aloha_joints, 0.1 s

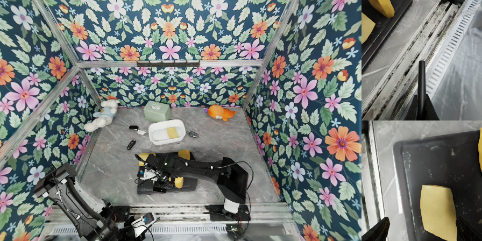R joints 68 100 72 -45 -5 -19, 133 55 86, 2 31 -95, 100 -5 0, 88. L joints -133 64 36 -47 -39 -68, -58 85 92, 32 -57 -76, -87 -50 1, 9. Camera -112 -63 889, 63 0 -78, -1 -100 -1
[-2.324, 1.121, 0.625, -0.819, -0.677, -1.180, 0.10, 1.185, 1.745, 1.265, -0.783, -0.091, -0.323, 0.94]

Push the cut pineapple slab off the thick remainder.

[-2.324, 1.121, 0.625, -0.819, -0.677, -1.180, 0.01, 1.184, 1.762, 1.224, -0.759, -0.075, -0.313, 0.95]
